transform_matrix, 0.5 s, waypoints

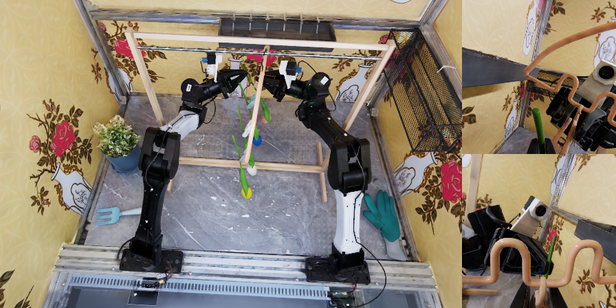R 522 -28 349, 20 96 18, 92 -24 29, 16. L 544 30 342, 30 -90 33, -94 -23 24, 4. Camera -175 40 981, 53 2 -85, 5 -100 1
right matrix: -0.326 0.924 0.198 0.522 -0.106 -0.244 0.964 -0.028 0.939 0.293 0.178 0.349; gripper: 0.016
left matrix: 0.144 -0.943 0.300 0.544 0.381 -0.227 -0.896 0.030 0.913 0.243 0.327 0.342; gripper: 0.004

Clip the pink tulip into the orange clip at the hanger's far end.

right matrix: -0.317 0.927 0.201 0.524 -0.092 -0.241 0.966 -0.028 0.944 0.287 0.161 0.341; gripper: 0.000
left matrix: 0.108 -0.946 0.306 0.537 0.407 -0.239 -0.882 0.031 0.907 0.219 0.359 0.362; gripper: 0.000
